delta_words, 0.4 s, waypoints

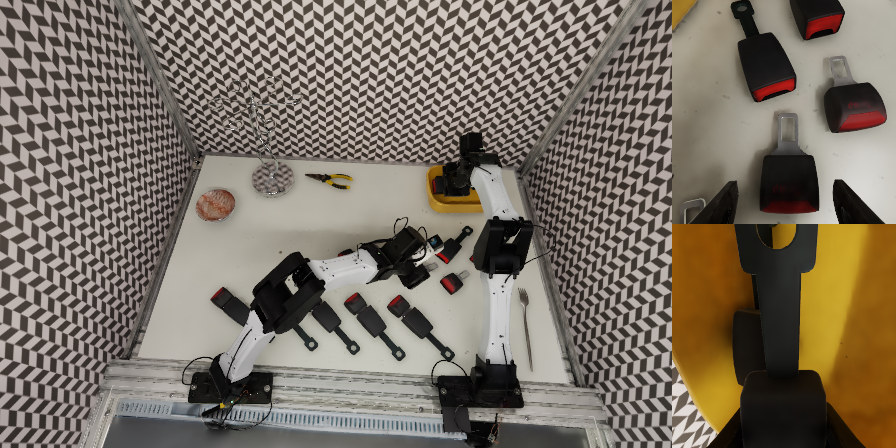R 357 910 707, -8 91 41, 3 42 -91, 49. L 235 916 426, 62 73 28, 41 0 -91, 64. Camera 971, 0 85 53, 100 0 0

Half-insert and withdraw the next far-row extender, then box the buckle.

R left 2 down 12 near 1 tipnear 1 cw 1 open 15 L right 0 tipaway 0 open 1
